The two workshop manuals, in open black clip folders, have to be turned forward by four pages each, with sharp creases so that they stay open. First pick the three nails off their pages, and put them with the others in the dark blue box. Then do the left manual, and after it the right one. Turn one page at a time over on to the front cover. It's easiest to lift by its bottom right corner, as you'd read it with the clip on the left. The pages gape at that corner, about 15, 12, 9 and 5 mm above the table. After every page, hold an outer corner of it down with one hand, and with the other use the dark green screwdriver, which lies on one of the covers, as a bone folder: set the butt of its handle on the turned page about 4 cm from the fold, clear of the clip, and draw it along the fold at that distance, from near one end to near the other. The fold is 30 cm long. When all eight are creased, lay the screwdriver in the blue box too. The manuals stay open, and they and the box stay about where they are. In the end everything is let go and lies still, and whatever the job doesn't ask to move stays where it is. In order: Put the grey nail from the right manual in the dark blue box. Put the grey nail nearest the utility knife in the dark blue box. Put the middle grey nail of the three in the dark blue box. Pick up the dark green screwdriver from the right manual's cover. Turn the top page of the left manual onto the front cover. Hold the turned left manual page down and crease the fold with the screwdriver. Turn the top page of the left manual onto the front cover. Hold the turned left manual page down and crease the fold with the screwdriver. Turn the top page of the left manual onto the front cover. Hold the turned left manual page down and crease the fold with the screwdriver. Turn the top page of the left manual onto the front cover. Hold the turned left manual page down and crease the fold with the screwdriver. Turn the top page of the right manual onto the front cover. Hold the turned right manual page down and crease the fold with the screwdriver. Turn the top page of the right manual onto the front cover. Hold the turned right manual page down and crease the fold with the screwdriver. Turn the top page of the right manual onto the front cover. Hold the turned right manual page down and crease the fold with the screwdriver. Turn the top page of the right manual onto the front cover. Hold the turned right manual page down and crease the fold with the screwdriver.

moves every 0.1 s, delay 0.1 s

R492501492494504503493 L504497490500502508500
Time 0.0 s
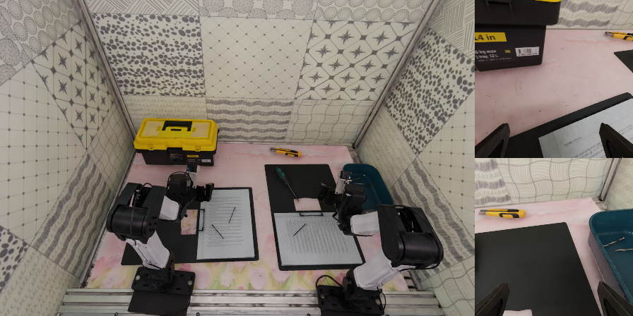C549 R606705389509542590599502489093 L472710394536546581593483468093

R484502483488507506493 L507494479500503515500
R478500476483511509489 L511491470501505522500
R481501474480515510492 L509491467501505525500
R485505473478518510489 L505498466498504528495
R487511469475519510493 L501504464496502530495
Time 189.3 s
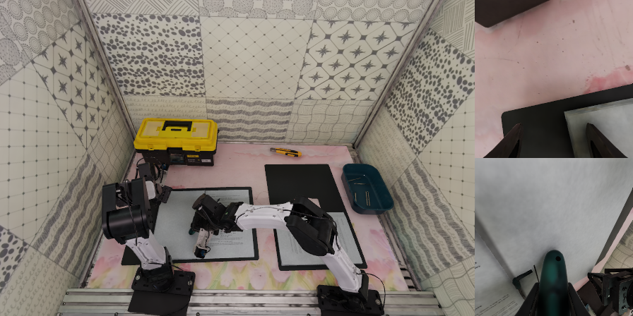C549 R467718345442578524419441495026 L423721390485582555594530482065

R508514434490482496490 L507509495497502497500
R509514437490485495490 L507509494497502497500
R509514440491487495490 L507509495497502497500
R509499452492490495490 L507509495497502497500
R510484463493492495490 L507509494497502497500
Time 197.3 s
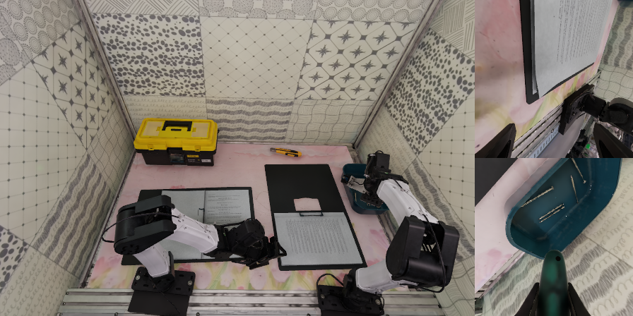C549 R641691369553579530542444572026 L543710317579561502561421510081

R530502507501496500490 L515493497503495492500
R524497511502495499490 L511493501503496494500
R520493513504495499490 L510487505503496493500
R521492513504496499490 L510484507503496493500
R519492511504497499490 L509485506503496494500
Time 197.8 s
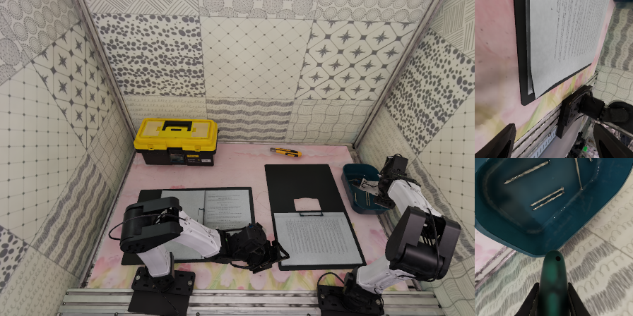C549 R652694368552580529542446573026 L544711314580560503559420510081

R515493510503497499490 L508487506503497495500
R512493510503497499490 L507487505503497495500
R510493509503498499490 L507487504502498495500
R510493509503498499490 L506489503501499496500
R510493508503499499490 L505491502501499497500
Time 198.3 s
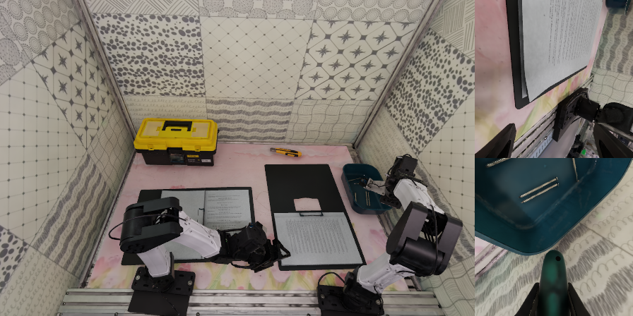C549 R658694369552580530541446574026 L545710316582557506557418510081

R510493508503499499490 L504493501
R508493507503499499490 L503493501
R505492507503498499490 L503494500
R503492507503499499490 L502495500
R502492507503499499490 L501497500
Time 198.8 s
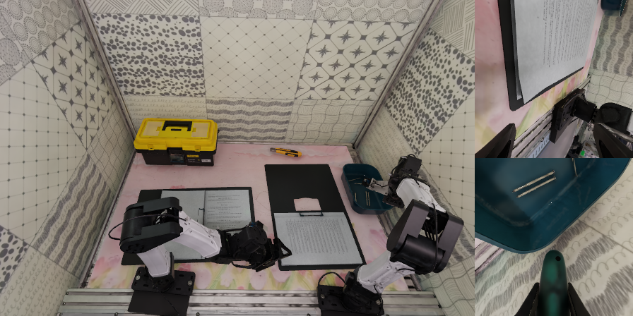C549 R660694369552580530541446574026 L546709316582556507556418510081

R502493507503499499490 L500498500
R502493506503499499490
R501494506503499499490
R501496504
R501497502
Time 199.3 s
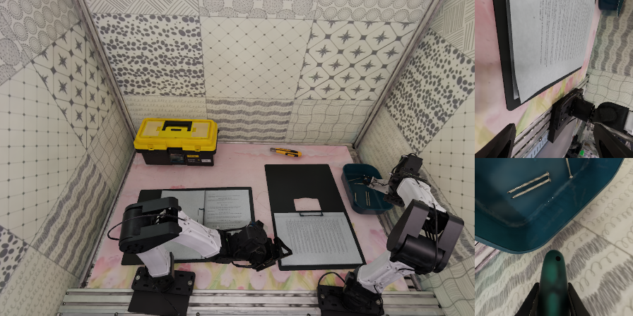C549 R660693371552579532540444573026 L546708316583556507555417510081

hold
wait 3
L503508499
L506513499
L508518499
L509520499
